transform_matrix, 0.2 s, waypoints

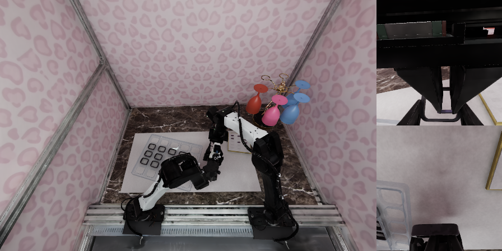R 351 -65 98, -4 9 -100, -14 -99 -8, 12. L 340 -55 93, 99 -14 -2, -14 -98 -12, 47. Camera -117 36 887, 60 6 -79, 4 -100 -5
right matrix: 0.990 -0.136 -0.044 0.351 -0.132 -0.988 0.086 -0.065 -0.055 -0.079 -0.995 0.098; gripper: 0.012
left matrix: 0.002 -0.141 0.990 0.340 -0.120 -0.983 -0.139 -0.055 0.993 -0.118 -0.019 0.093; gripper: 0.047

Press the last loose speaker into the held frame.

right matrix: 0.992 -0.125 -0.015 0.350 -0.122 -0.986 0.115 -0.059 -0.029 -0.113 -0.993 0.112; gripper: 0.000
left gripper: 0.004
